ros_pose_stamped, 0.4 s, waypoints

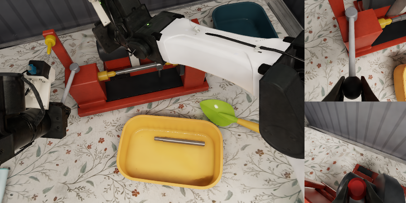R 541 37 185, 78 38 -50, 44 -90 0, 24. L 353 178 144, 59 -21 -78, -33 -95 1, 28. Camera 61 -12 625, 48 -4 -88, -22 -97 -8
right_pose: {position: {x: 0.5409, y: 0.0370, z: 0.1845}, orientation: {x: -0.845, y: -0.196, z: -0.485, w: 0.112}}
right_gripper: {position: 0.0239}
left_pose: {position: {x: 0.3526, y: 0.1777, z: 0.1444}, orientation: {x: 0.930, y: -0.154, z: 0.329, w: 0.059}}
left_gripper: {position: 0.0276}

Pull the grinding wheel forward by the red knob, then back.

right_pose: {position: {x: 0.5221, y: 0.0345, z: 0.1831}, orientation: {x: -0.859, y: -0.197, z: -0.461, w: 0.101}}
right_gripper: {position: 0.0175}
left_pose: {position: {x: 0.3526, y: 0.1775, z: 0.1443}, orientation: {x: 0.929, y: -0.156, z: 0.330, w: 0.059}}
left_gripper: {position: 0.0215}
